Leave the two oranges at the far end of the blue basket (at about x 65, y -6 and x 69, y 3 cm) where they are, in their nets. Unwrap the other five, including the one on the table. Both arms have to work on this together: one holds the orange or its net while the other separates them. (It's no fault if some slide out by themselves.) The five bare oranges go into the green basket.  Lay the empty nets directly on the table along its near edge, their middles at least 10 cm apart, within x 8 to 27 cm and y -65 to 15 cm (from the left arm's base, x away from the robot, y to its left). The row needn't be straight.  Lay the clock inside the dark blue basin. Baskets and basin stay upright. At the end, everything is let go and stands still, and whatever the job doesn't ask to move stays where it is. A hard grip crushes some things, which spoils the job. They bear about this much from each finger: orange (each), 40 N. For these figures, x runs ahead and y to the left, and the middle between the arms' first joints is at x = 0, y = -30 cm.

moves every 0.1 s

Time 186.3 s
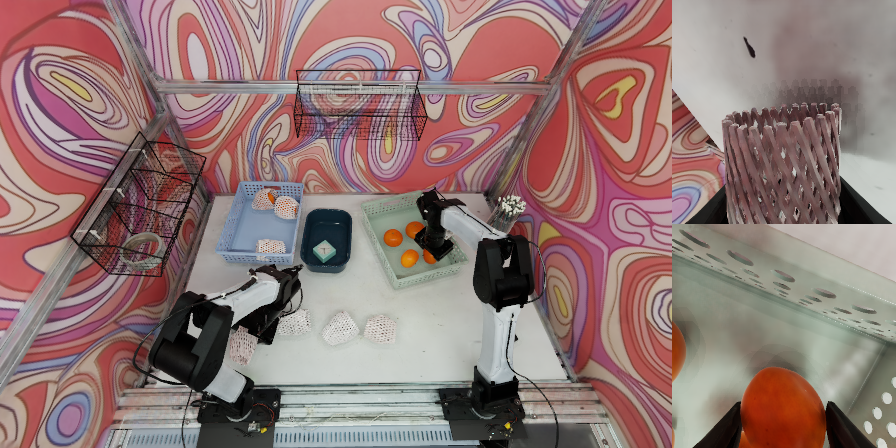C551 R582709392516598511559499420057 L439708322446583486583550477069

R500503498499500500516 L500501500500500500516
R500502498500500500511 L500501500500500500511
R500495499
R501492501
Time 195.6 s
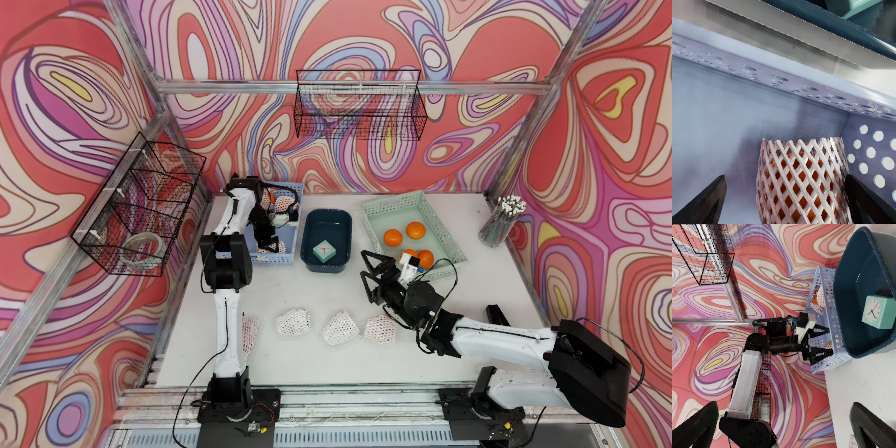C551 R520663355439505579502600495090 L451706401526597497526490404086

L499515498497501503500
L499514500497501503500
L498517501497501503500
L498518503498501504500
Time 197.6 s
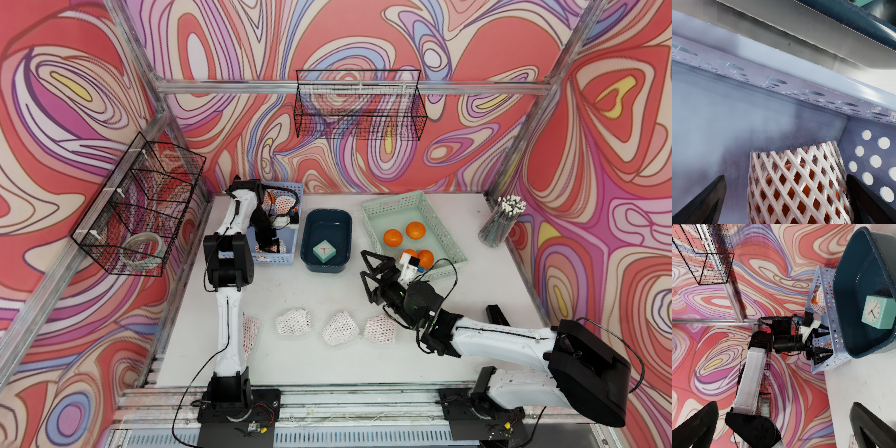C551 R520664355439505579503600495090 L451710400527596492526485405087

L498504504502497504500
L498500504502495504500
L497494503501494505500
L498489503501495504500
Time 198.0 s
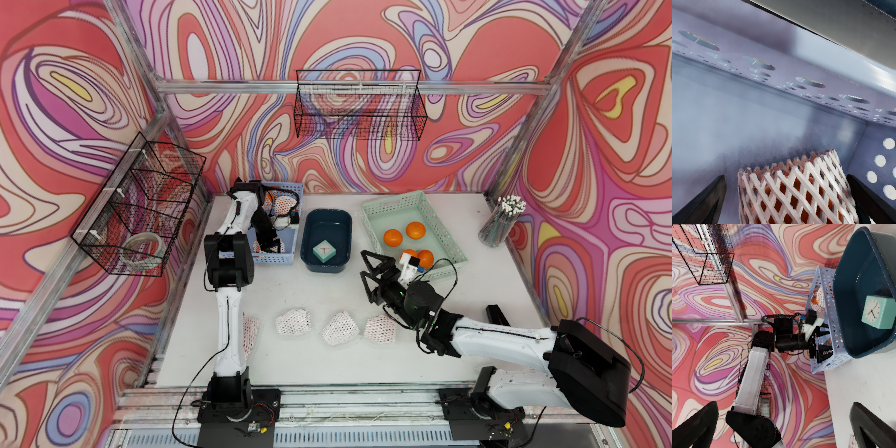C551 R520664355439505579503600495090 L451712402525597496529488405087

L498488503500497503500
L498489503
L498493501497499502500
L498497496495499502500
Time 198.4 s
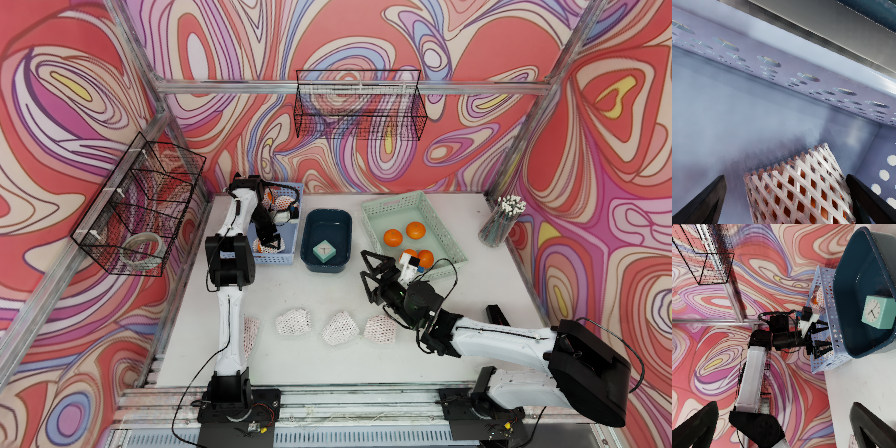C551 R520664355439505579503600495090 L450709407524597501530493405087

L498498493494499502500
L498498490494499502500
L498497490494499501500
L498497490495499502500
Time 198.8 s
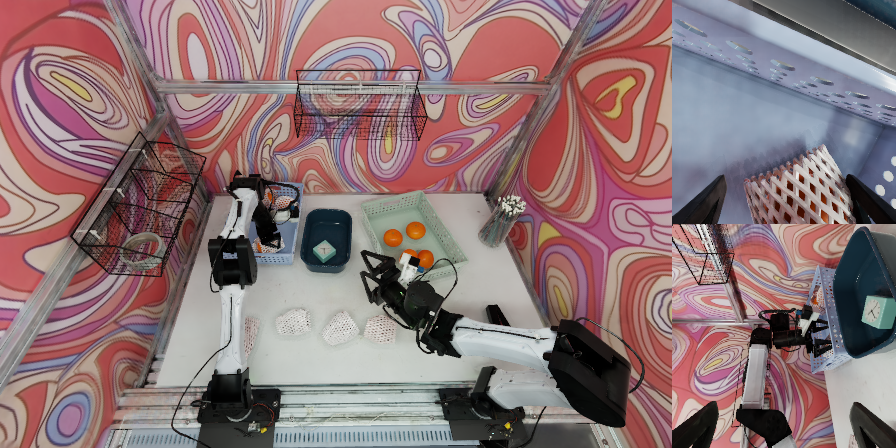C551 R520664355439505579503600495090 L450710408524597500531492405087

L499497489495499502500
L500497489495499502500
L499497489495499501500
L499497489495499502500
L499497489496499502500
L500497489496499502500
L499497489496499502500
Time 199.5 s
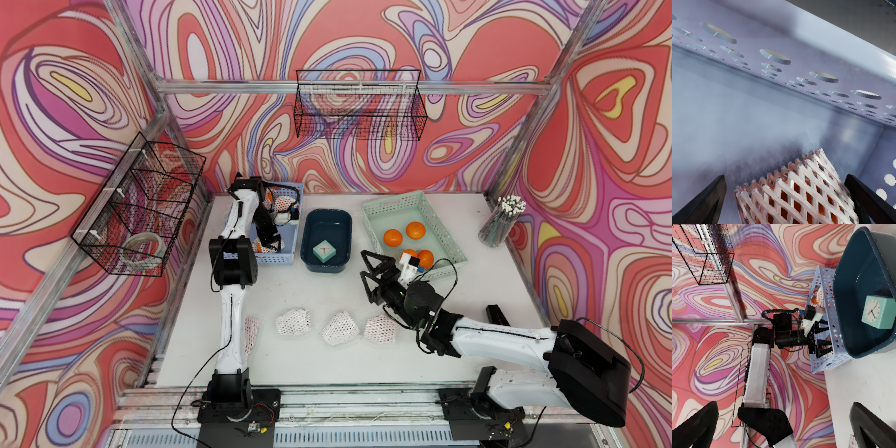C551 R520664355439505579503600495090 L450712406524597497531489405087

L499490493
L499487495
L499487494
L499487494
L499487494
L500487494
L500487494
L499487494
L499487494
L499487494
L500487494
L499487494
L499487494
L499487494
L500487494
L500487494
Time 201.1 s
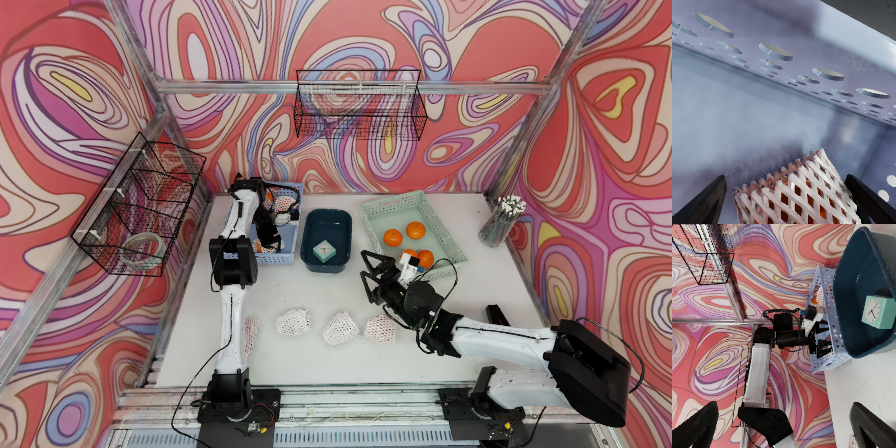C551 R520664355439505579503600495090 L450712406524597496531489406087

L499487494
L499488495
L500489496
L500489498
